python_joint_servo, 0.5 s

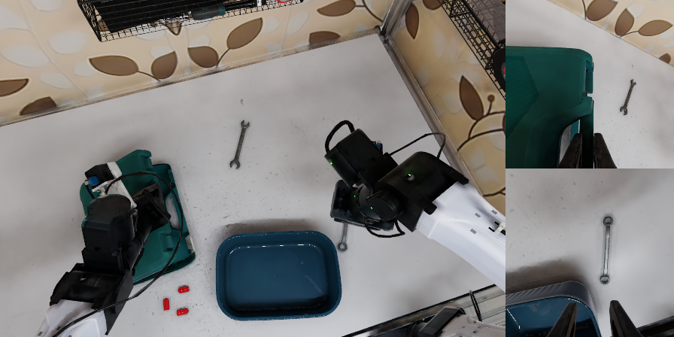R joints 20 85 67 -66 5 50, 263 -226 134, 14 -3 -99, -51 -86 -4, 32. L joints -25 93 51 3 -2 -38, 411 125 131, 74 -30 -61, 3 -88 48, 14. Camera 159 -4 768, 35 -10 -93, -29 -96 0
right.servo_j([0.345, 1.476, 1.166, -1.150, 0.096, 0.872])
right.gripper.move(0.032)
left.servo_j([-0.435, 1.626, 0.895, 0.055, -0.035, -0.664])
left.gripper.move(0.014)

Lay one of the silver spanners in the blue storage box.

right.servo_j([0.288, 1.499, 1.048, -1.050, 0.101, 0.820])
right.gripper.move(0.033)
left.servo_j([-0.633, 1.925, 1.017, 0.013, -0.453, -0.508])
left.gripper.move(0.000)
